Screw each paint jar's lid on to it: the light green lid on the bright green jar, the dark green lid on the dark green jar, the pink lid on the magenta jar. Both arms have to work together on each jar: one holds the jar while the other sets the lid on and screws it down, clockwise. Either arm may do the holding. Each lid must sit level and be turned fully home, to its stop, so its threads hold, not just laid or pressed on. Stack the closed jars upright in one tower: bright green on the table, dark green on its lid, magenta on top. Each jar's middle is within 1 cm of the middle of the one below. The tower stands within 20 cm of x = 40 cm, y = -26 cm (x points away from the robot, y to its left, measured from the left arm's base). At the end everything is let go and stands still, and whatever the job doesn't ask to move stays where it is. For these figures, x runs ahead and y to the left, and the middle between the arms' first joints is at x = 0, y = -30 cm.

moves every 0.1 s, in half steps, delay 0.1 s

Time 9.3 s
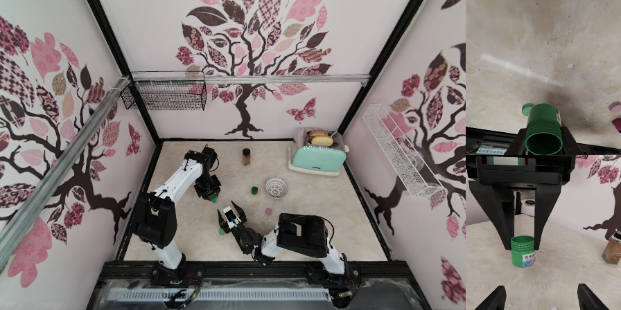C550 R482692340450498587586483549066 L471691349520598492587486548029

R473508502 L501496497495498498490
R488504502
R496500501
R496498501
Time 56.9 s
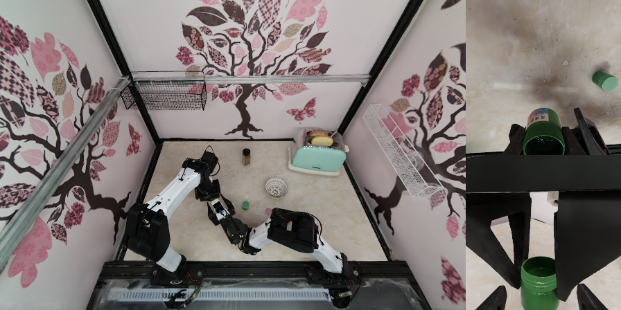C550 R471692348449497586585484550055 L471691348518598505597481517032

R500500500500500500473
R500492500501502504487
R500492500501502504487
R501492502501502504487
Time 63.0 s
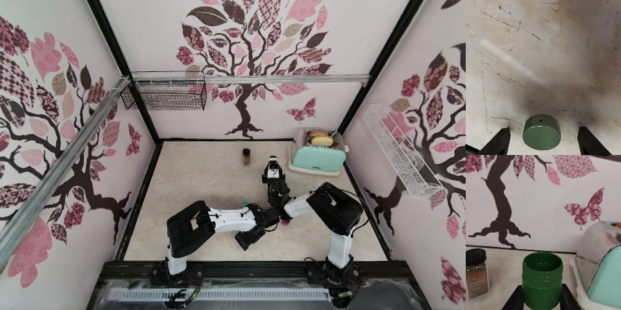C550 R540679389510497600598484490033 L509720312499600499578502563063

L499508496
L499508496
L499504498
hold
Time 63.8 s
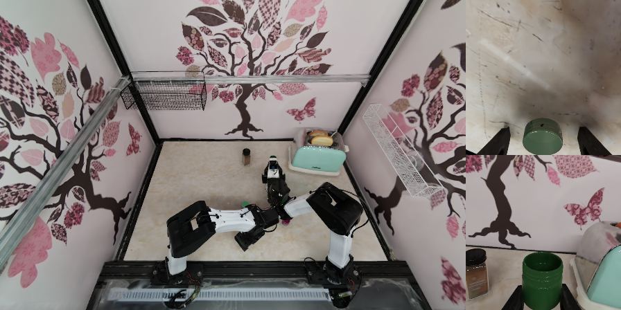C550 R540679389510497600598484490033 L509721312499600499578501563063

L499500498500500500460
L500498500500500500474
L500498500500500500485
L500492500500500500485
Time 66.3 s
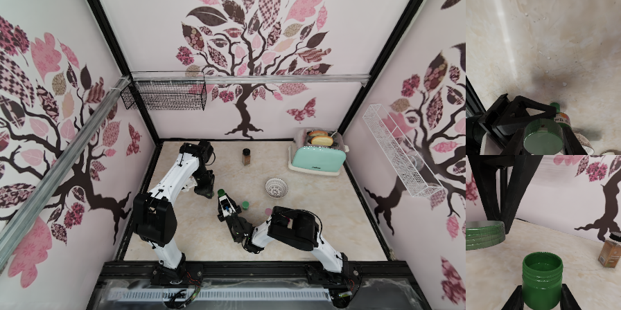C550 R479692352459496591590485540033 L468683349520597490502510599034

R454502481498482494500
R469504486499488496500 L502494499
R477502490499492498500 L502494499
R479498489500492500500 L502494499
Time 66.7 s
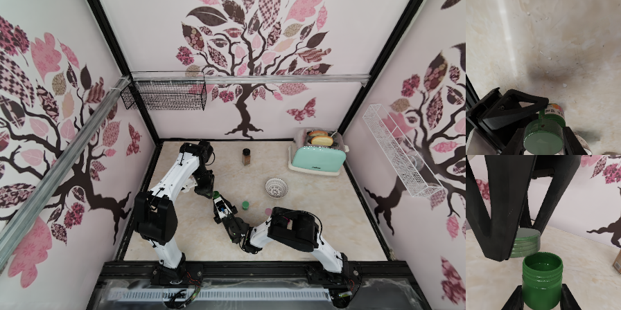C550 R474692350453497588587483546033 L468683349520597489500512599034

R481498490500494500500 L502494499
R481498490 L502494499
R484498493 L502494499
R490502495 L500494500
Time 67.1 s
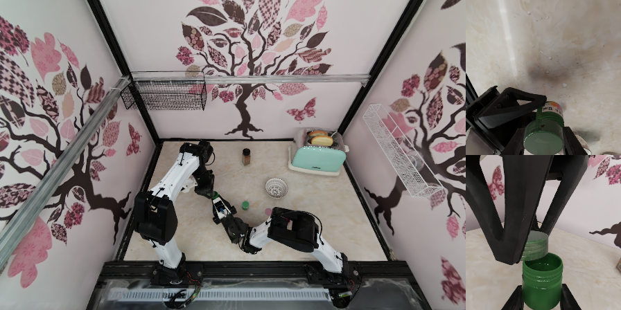C550 R472692349451497587586484548033 L468683349521597488499512599034

R497506499 L500494500
R500506500 L500494500
R500506500 L499496498
R500506500
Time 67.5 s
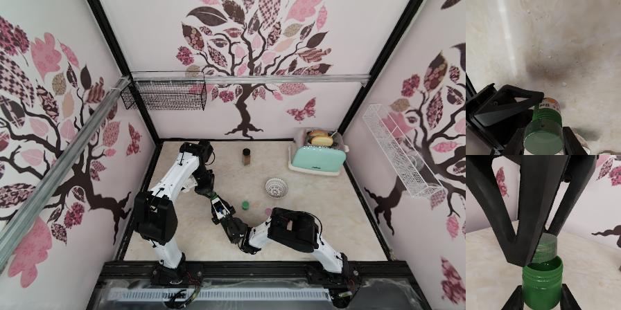C550 R472691349450497587586484549033 L469683349521597489499512599034

R500506500
R500504500
R500504500
R500504500
R500504500
R500504500
R500504500
R500504500
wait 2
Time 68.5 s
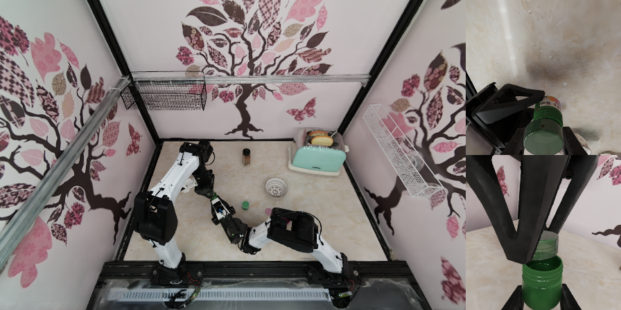C550 R471692349450497586586483549033 L469683349521597488499512599034

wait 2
L503500501
L506500504
L508504505
L511508506
L509510507
L509512507
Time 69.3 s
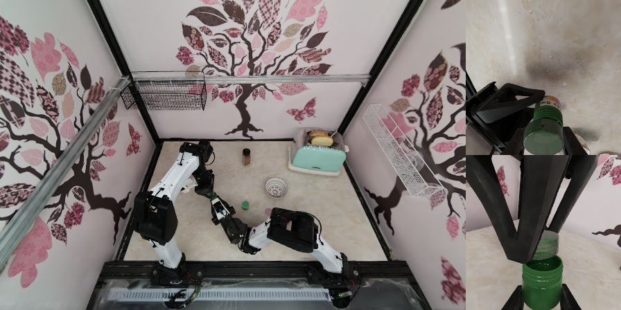C550 R471692349450497586586483549033 L469683349521597488498512599034

L509512507
L509512507
L507512506
L507512506
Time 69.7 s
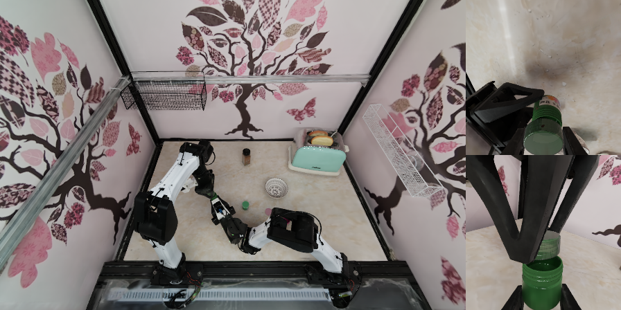C550 R471692349450497586586483549033 L469683349521597489498512599034

L506512504
L503510503
L503508501
L501506502
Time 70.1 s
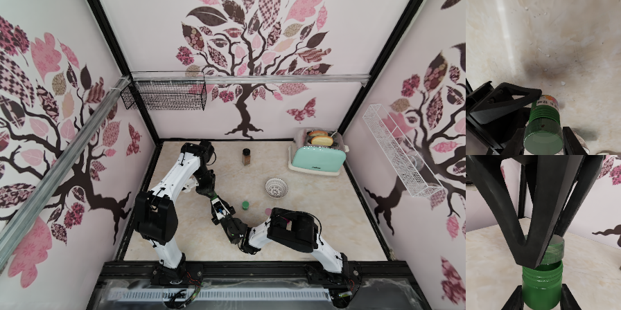C550 R471692349450497586586483549033 L470684350521597489499511599034

hold
hold
hold
hold
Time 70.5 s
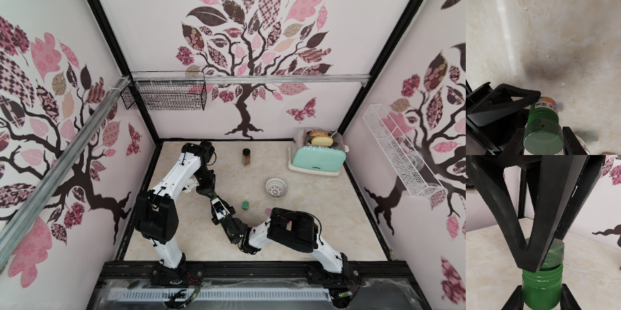C550 R471692349450497586586483549033 L470684350521597489499512599034

L499502498
L501506497
L503514497502508499490
L506518498504514499490
L504516499506518498490
L502512499506520498490
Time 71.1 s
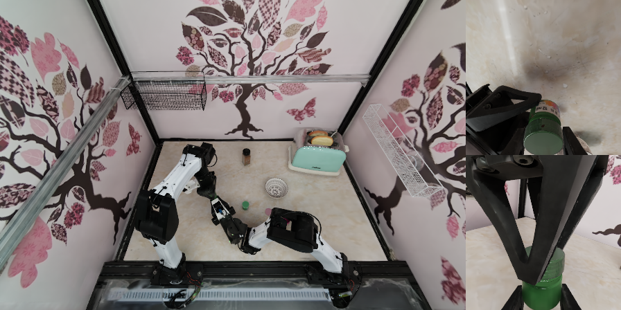C550 R471693349450498586585483549033 L470687349521597488501512599034

R503494501 L500506500506516498490
R503490501 L500502500504512499490
R503490501 L500500500504508499490
R503490501 L500500500502506499490
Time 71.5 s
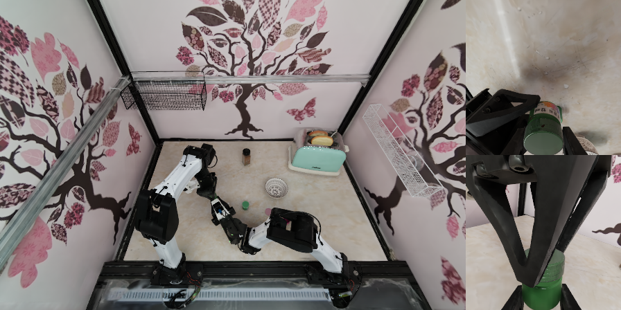C550 R471693349450499587585482549033 L470688349521597488506511599034

R503490501
R503490501
R503490501
R502490499
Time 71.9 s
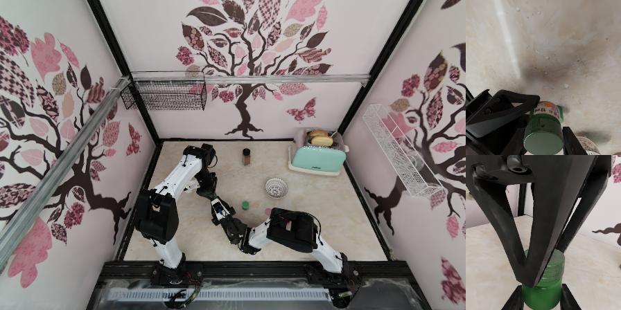C550 R471693349450499587585482549033 L470688349521597488508510599034

R500490500
R500490500
R501490502
R503492501
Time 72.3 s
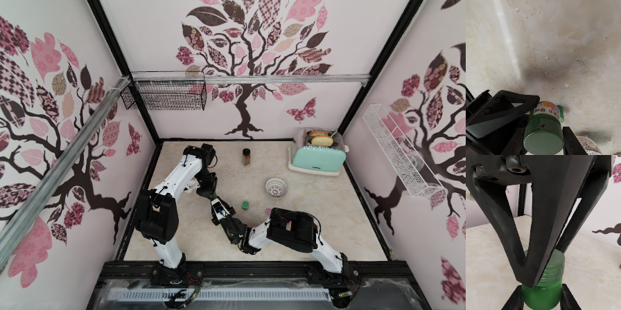C550 R471693349450499587585482549033 L470688349521597488509510599034

R500492500
R499492498 L500500500504514499490
R499492498 L500500500507530497490
R500492500 L500500500517564493490
R500492500 L501498502522592491490
R500492500 L501498502528616489490
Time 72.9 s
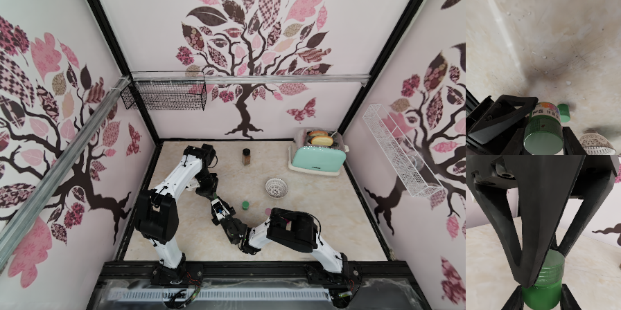C550 R472693349450498587585482549033 L471688349521597488527506596034

R500492500 L499496503532630488490
R500494500 L501496502533640485490
R498494501 L501496502533644485490
R497494499 L501494502535646484490
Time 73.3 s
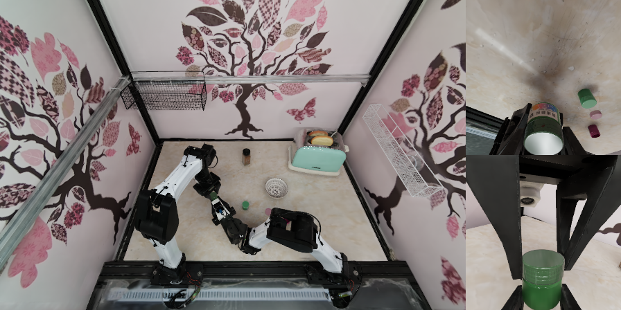C550 R472693349450498587586483549033 L471688350522597488576491565034

R497494499 L501494502535648484490
R496494500 L501492502535646486490
R496494500 L501492502534642487490
R497496499 L501492502528618489490
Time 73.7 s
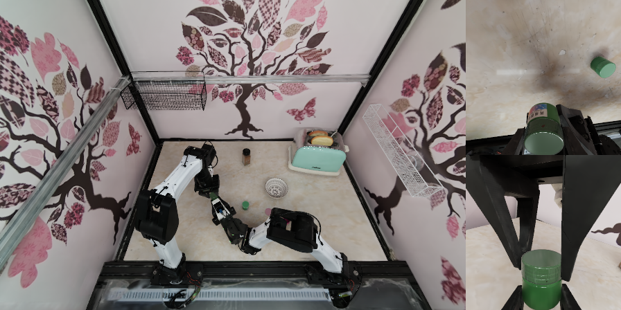C550 R472693349450498587586483549033 L471688350521597488598479501034

R497496499 L501490502524596491490
R496496500 L501490502517566493490
R496496500 L500490500512546498490
R496496500 L500490500508530499490
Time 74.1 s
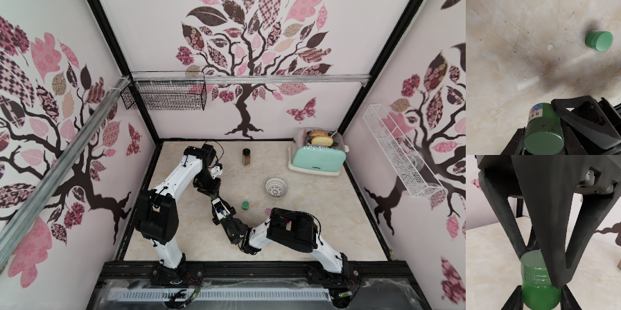C550 R472693349451498587586483548033 L471688350521597488589476462034

R496496500 L500492500506522500490
R496498500 L500490500506518500490
R496498500 L500490500506516500490
R496498500 L500492500504512500490
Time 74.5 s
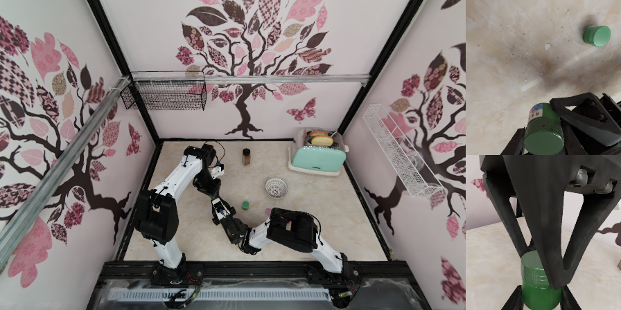C550 R472693349451497587586483548033 L471688350521597488586476456034

R496498500 L501492502504508500490
R497500497 L501492502
R497500497 L501494502
L500496500
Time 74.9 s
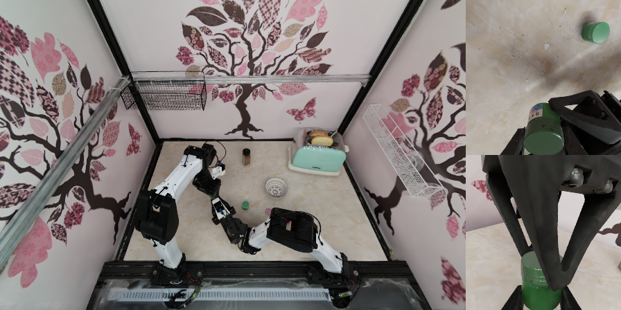C550 R472692349451497587586484548033 L471688350520597488584477451034

hold
hold
R499504498
R500506500
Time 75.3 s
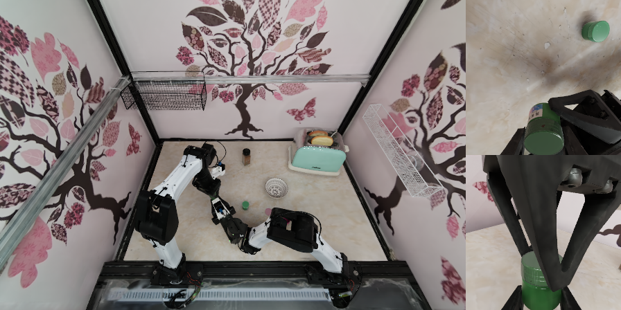C550 R472692349450497587586484549033 L471687350520597489584477451034

R500506500
R500506500
R500506500
R500506500
R500506500
R500504500499500498532
R500504500499500498532
R505508502499502496519
R512520504498506494500
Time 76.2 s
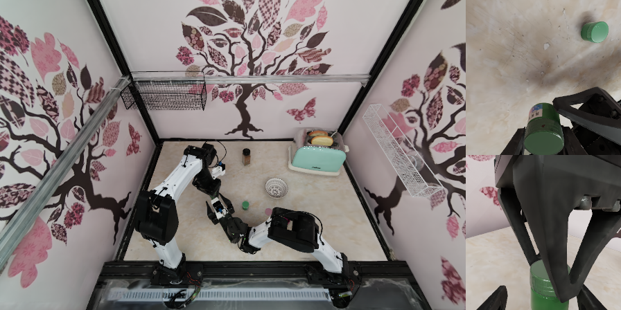C550 R470689348447495585584485551063 L471687350520597489584477450034

R515524501497508493500
R519522495497508493500
R524520480497506493500
R530516467497506493500
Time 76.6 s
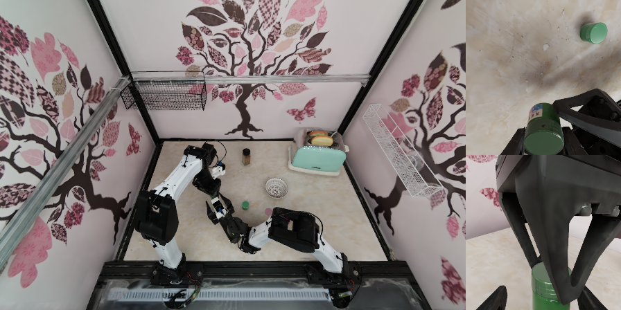C550 R470690348448495585585485551064 L471687350521597489584477450034

R548504464497508497500
R563490469498512501500
R594480494500518500500 L505502502499496503490
R614476512500524500500 L510504505499492503490
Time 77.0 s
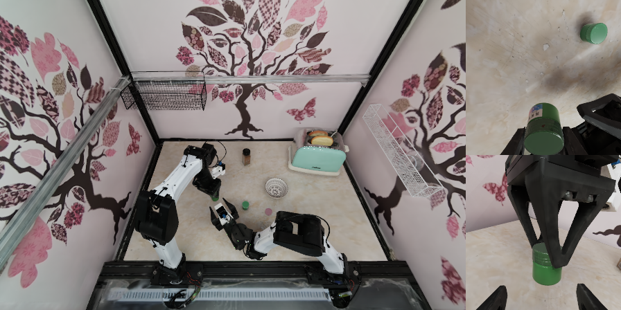C550 R476689342448498585584483551064 L471687350521597489584477451034

R640474536500530500500 L523510510500480506490
R655472551500534500500 L536514516500472511490
R668474563500538500500 L550520524500452517490
R668474561500540500500 L555528532500436522490
